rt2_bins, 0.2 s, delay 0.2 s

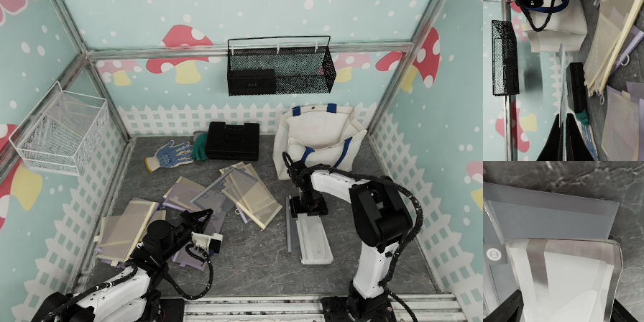R 305 -208 26, 0 -14 -99, 2 -99 14, 75. L 251 134 152, 73 -66 -15, -12 10 -99, 1. Camera -150 27 886, 64 0 -77, -1 -100 -1

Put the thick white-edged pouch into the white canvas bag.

0 128 128 128 127 127 127 84 128 128 128 128 128 128 255
